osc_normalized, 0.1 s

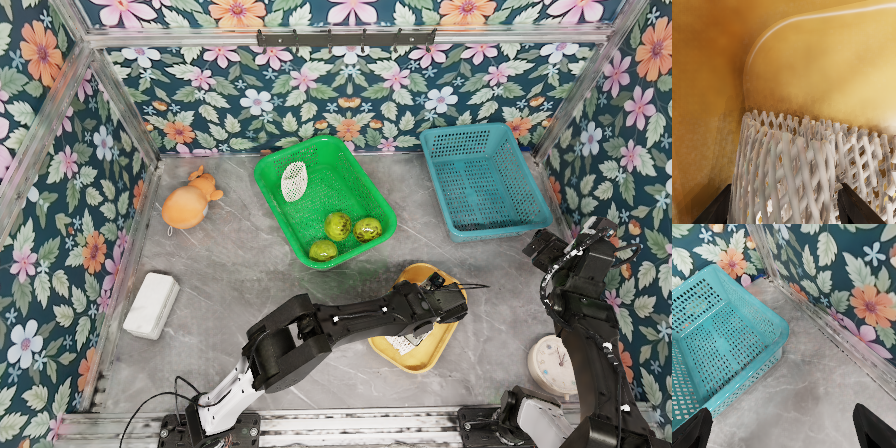R 321 -427 195, 78 -34 -52, -52 -81 -25, 94. L 231 -105 44, 37 -2 -93, -63 -74 -23, 67. Camera -87 50 965, 53 -1 -85, -2 -100 0

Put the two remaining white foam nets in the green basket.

[0.000, 0.000, 0.000, 0.000, 0.000, 0.000, -1.00, -0.001, 0.000, -0.003, 0.000, 0.000, 0.000, -0.36]
